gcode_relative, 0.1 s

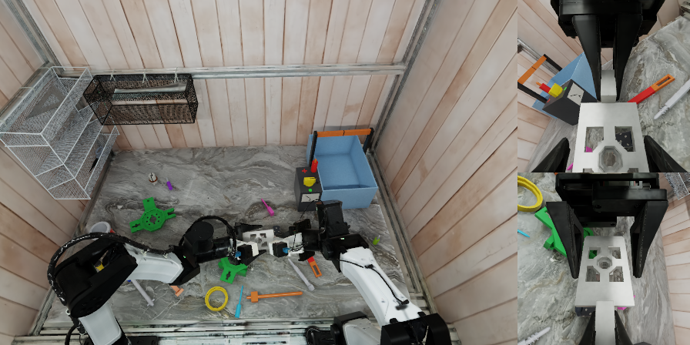R 252 -145 148, 34 74 -57, 79 11 61, 14. L 259 -85 134, 28 -94 -19, -78 -11 -62, 68. Camera -115 -96 903, 63 1 -78, -2 -100 -3

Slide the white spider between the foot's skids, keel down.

T1 G91 G1 X0.0 Y0.0 Z0.0 A0.0 B0.0 C0.0 S0.0
T2 G91 G1 X-2.2 Y8.8 Z1.7 A0.0 B0.0 C0.0 S69.1
